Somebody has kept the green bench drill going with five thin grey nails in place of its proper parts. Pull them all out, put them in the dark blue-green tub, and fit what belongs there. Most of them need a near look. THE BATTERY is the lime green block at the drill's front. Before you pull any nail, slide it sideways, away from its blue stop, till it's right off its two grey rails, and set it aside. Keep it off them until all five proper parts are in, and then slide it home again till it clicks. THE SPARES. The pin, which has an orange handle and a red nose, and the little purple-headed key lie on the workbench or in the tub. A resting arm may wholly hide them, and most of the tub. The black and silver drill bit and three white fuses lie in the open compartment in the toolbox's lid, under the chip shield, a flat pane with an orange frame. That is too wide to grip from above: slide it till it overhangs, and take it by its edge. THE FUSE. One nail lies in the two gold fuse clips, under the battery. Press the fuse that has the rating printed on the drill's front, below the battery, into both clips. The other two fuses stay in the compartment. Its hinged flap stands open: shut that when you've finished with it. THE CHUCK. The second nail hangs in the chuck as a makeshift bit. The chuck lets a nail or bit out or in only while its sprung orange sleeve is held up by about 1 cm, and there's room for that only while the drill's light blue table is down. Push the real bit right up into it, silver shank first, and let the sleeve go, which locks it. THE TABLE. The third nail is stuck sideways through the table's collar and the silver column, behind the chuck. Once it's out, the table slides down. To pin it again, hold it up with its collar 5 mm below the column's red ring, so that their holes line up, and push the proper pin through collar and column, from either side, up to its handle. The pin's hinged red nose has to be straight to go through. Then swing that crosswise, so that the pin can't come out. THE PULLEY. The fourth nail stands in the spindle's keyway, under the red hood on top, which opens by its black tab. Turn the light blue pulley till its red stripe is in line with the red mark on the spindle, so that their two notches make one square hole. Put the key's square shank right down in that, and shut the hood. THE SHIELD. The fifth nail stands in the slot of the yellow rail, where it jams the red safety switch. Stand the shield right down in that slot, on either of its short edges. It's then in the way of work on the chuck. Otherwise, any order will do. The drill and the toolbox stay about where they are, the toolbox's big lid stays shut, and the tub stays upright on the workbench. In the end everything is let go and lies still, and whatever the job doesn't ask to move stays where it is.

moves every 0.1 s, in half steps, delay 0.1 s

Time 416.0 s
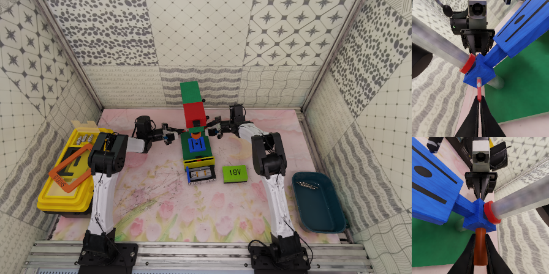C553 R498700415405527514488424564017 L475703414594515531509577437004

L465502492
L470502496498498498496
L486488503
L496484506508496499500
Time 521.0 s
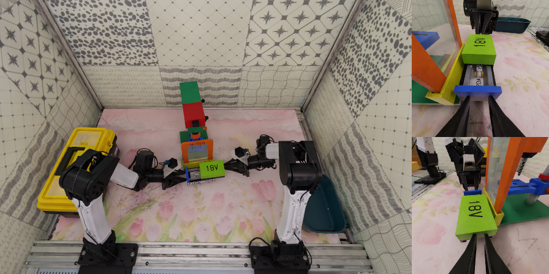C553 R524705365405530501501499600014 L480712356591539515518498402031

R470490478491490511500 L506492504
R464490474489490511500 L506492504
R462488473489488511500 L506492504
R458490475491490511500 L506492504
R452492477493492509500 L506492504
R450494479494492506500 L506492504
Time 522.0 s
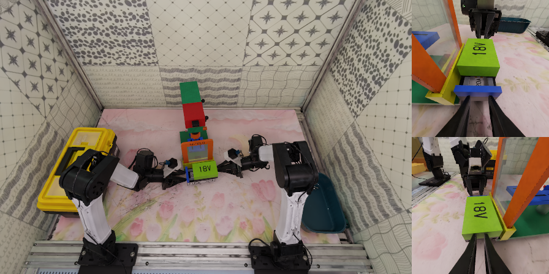C553 R516704361404528496495500600014 L480712356591539515518498402031

R506498502496504502500 L506492504
R508498501 L506492504
R506498502 L506492504
R506498504 L506492504
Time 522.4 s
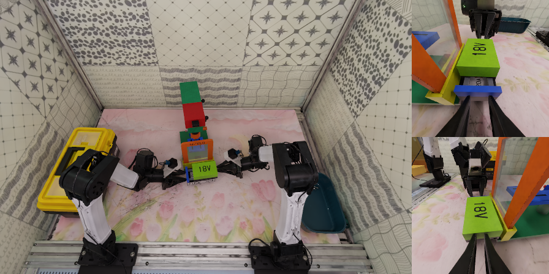C553 R516704361404527496496501600014 L480712356591539515518498402031

R506500504 L506492504
R506500504 L506492504
R506500504 L506492504
R504502504 L506492504
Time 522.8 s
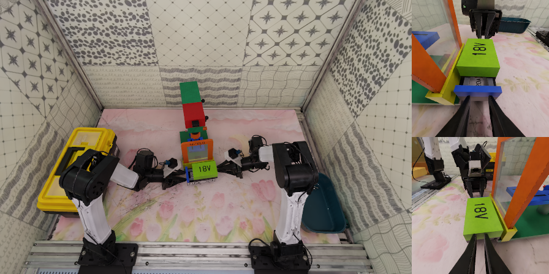C553 R516704361404526496496502600014 L480712356591539515518498402031

R502502502 L506492504
R502504502 L506492504
R502506502 L506492504
R502506502 L506492504
R502504502 L506492504
R492506503 L506492504
R484508503502502496500 L506492504
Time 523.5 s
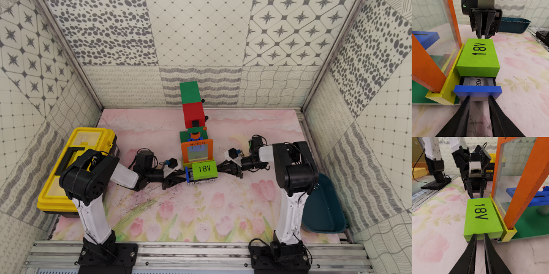C553 R516703361403526496496502600014 L480712356591539515518498402031

R478510504504502496500 L506492504
R472510504504504494500 L506492504
R464510502504500494500 L506492504
R462512501506500494500 L506492504
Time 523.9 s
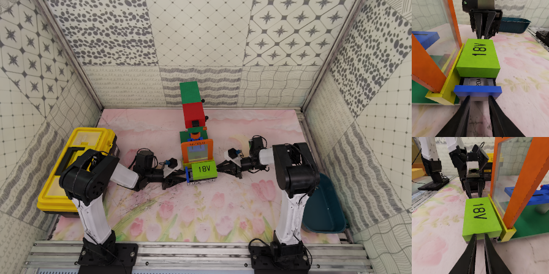C553 R515704361403526499499502600014 L480712356591539515518498402031

R470510502504498494500 L506492504
R474510498 L506492504
R474504494502496498500 L506492504
R474502494 L506492504
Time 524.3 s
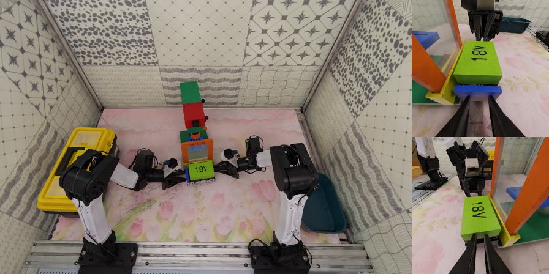C553 R512705361404528499500502600014 L480712356591539515518498402031

R473500490502494500500 L506492504
R473498488502492502500 L506492504
R475498488502492502500 L506492504
R475498490502492502500 L506492504
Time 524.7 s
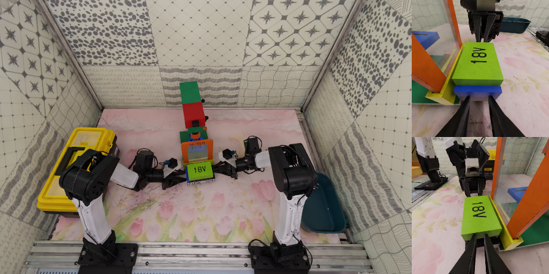C553 R511705361404528499499502600014 L480712356591539515518498402031

R475498490502492502500 L506492504
R475498490502492502500 L506492504
R475498490504492502500 L506494504
R475498490504492502500 L506492504
R475498490504492502500 L506492504
R475498490504492502500 L506492504
R475498490504492502500 L504494504
R475498490504492502500 L506492504
R475498490504492502500 L506492504
R475498490504492502500 L506492504
R475498490504492502500 L506492504
R475498490504492502500 L506492504
R502500500504498500500 L494490502
R531504512506504496500 L484488503
R533504514506504496500 L484488501
R545494509506514496500 L466484498
R555482506506522496500 L451482493
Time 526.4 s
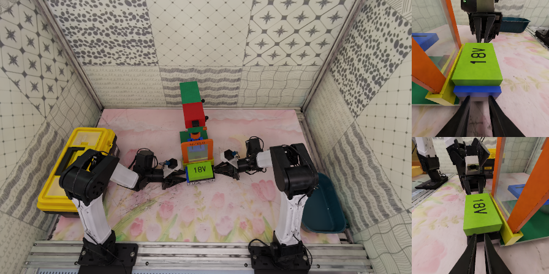C553 R515705361404528500501503600014 L480712356591539514516500401031

R555464484506534496500 L439470484500490498500
R553450476506544494500 L440462470500480498500
R533462490506534496500 L455474465496482498500
R532456500506538496500 L468470468496470496500
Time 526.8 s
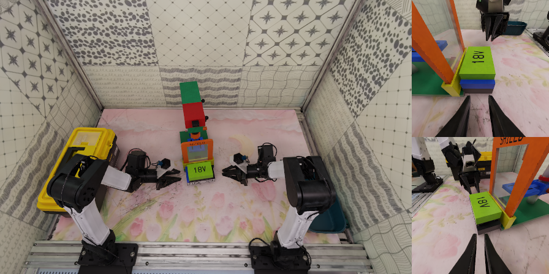C553 R523698353406529516518502598014 L474706352591536519519503402031

R540458501504546496500 L472466474496456496500
R551454480500554496500 L470456466496444496500
R553438482504558498500 L472444476498438494500
R540456503504544498500 L469446490498434494500
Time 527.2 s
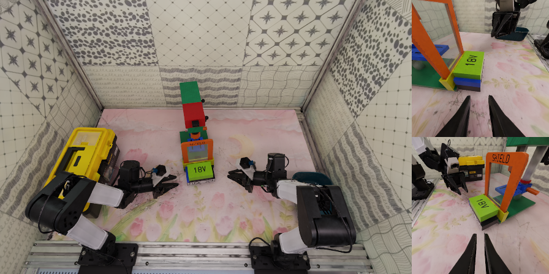C553 R528690347412530536538500593014 L473699344588533533534503406031

R525482516500528498500 L464462496494436496500
R516506525494518498500 L460480501490440497500
R511514521494512496500 L457508509486452501500
R511508519498510496500 L456524507482456505500
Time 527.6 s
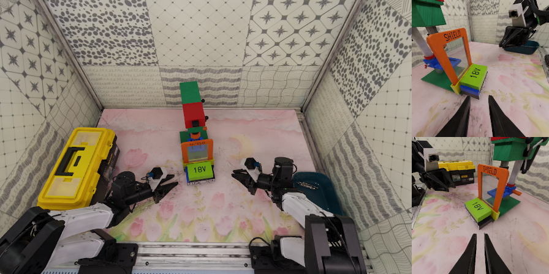C553 R530687347415529544546501589014 L473688341582525551552504415031

R509508517500508496500 L458528505482460507500
R507504516502506498500 L464520498486464505500
R505500512 L462518501488466505500
R503496508 L460526501486468507500
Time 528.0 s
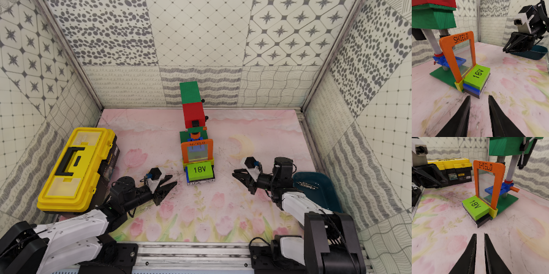C553 R531688348417531546549501587015 L473685339577526559560502420031

R500496504 L460526501488468507500
L462524499488468507500
L464530502488474507500
L464534508489476509500
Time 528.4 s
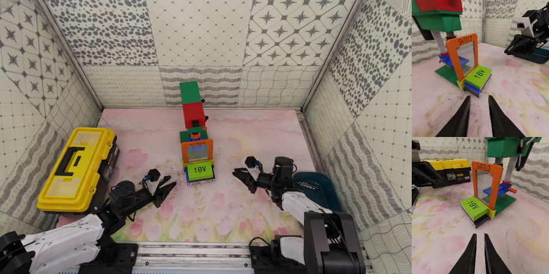C553 R531688349417530547550500587015 L472684337573526564566500425031

L465536512491480509500
L469534510493482509500
L472530508492486507500
L472530506492486507500
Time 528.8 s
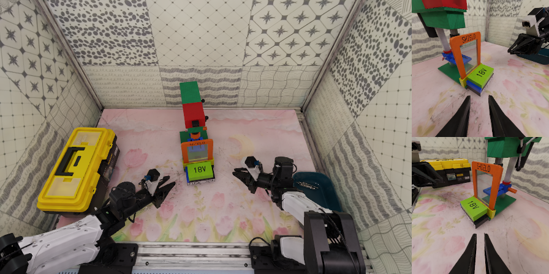C553 R531688349417530547550500587015 L471685338570528566569500427031

L476524506494490504500
L484514505498492502500
L490504505
L496498504
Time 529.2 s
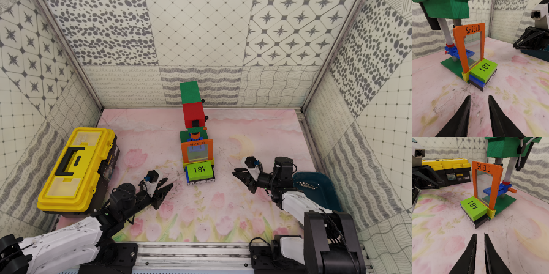C553 R531688349417530547550500587015 L468689338566532568572500430031

L498496502
L500496502
L500496500
L502496500
L502496500
L502496500
L502496500
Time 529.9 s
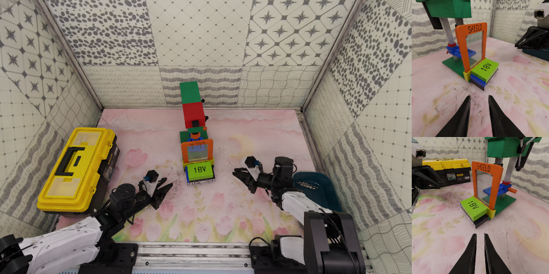C553 R531688349417530547550500587015 L468688339566531569572500431031

hold
hold
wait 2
R520500495491510493500
R539502489483520485500
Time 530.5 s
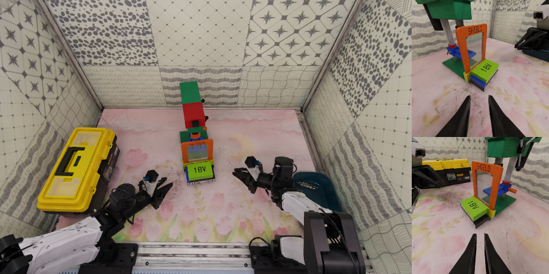C553 R531688349417531547550501587015 L468688339566531569572500431031

R557502486477530480505
R565504487474534474505
R567518481466536472505
R567526477462536471500
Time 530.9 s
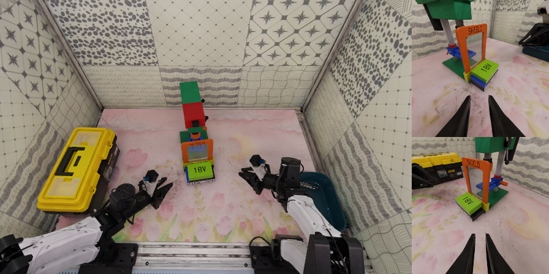C553 R540686347429543556563503578020 L468688339566531569572500431031

R568528473462536471500
R570524473462536471500
R572522473462536471500
R572520471464536470500
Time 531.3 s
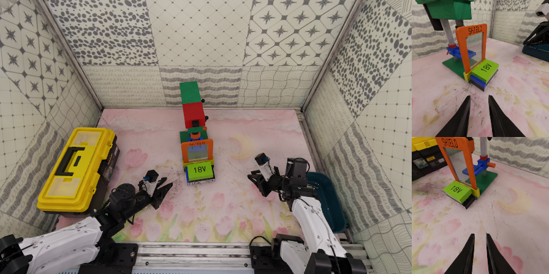C553 R549687345445560558576507565021 L468688339566531569572500431031

R572518469464536470506
R574518469466536470506
R574514469466538470506
R576512469466538470500
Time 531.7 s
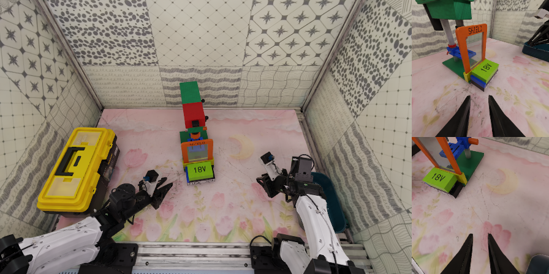C553 R558689342463575555586506550028 L468688339566531569572500431031

R576510469464538470500
R576510469464540470500
R576514467464540470505
R578512465464540470505
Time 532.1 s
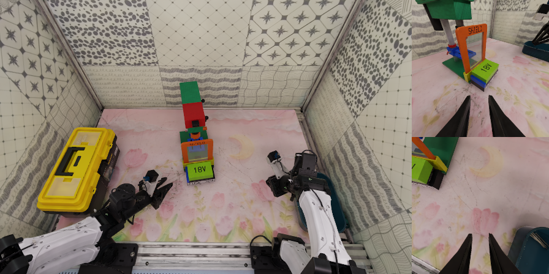C553 R567690339482586547594501534031 L468688339566531569572500431031

R580510464466540470500
R580506466466540470500
R558504472474530476500
R554502472476528478500
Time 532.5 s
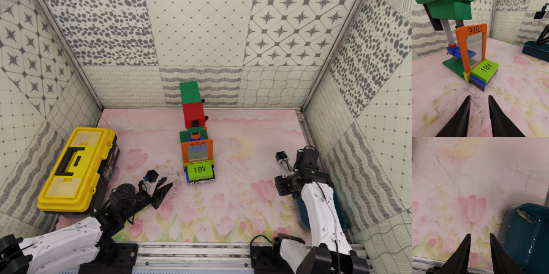C553 R577691336500594535598493518034 L468688339566531569572500431031

R550500472479526479500
R550498474479524479500
R541496479485518483500
R537496479487516485506
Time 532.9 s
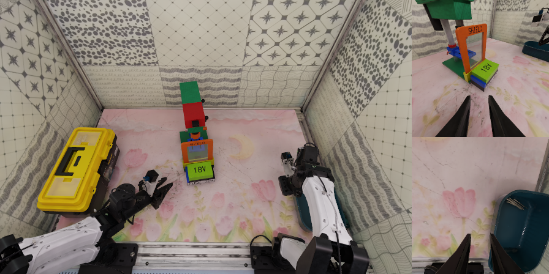C553 R582692334510596526599488509034 L468688339566531569572500431031

R533494482487516485506
R533494484487516485500
R533494484487514487500
R531494482487514487500
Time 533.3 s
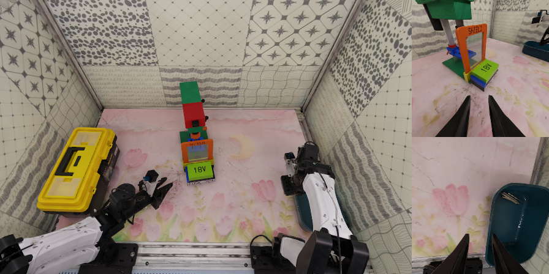C553 R585692333515597521599484504039 L468688339566531569572500431031

R531494482487514487500
R525494484489512489500
R521494487491508491500
R517492487493506492500
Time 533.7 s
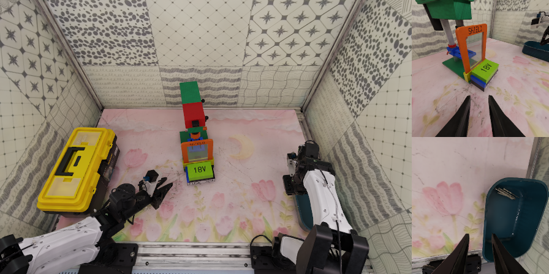C553 R587692332518597516598481501039 L468688339566531569572500431031

R513492489495504492500
R511492489495504492500
R511492489496504494500
R509494491498502494500
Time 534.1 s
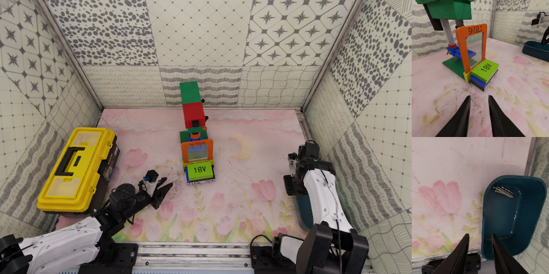C553 R588692332520597515598480500039 L468688339566531569572500431031

R506496496
R504498496
hold
hold
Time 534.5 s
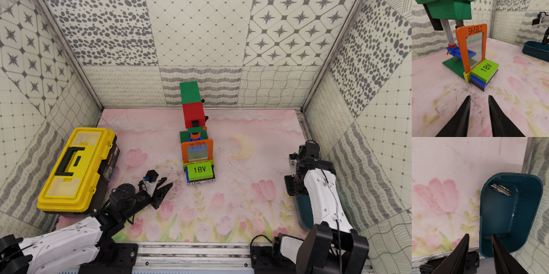C553 R589692331522597513598478499039 L468688339566531569572500431031

hold
hold
hold
hold
hold
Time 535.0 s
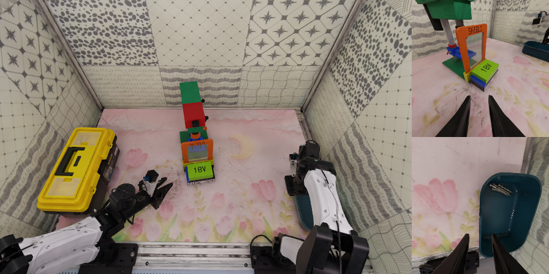C553 R589691331522596514597478499039 L468688339566531569572500431031

hold
R502522504
R507540508500502502500
R511556509500502502495
R511560511498500502495
R507552516
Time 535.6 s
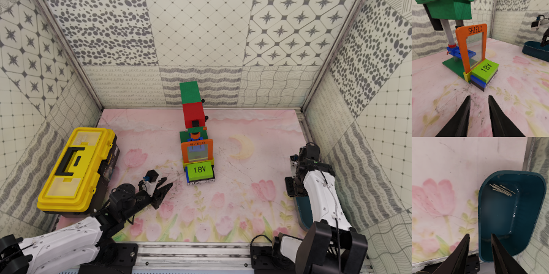C553 R591697331523597513597478497035 L468688339566531569572500431031

R503536516
R503530512502498502495
R503530508502500502495
R502534504
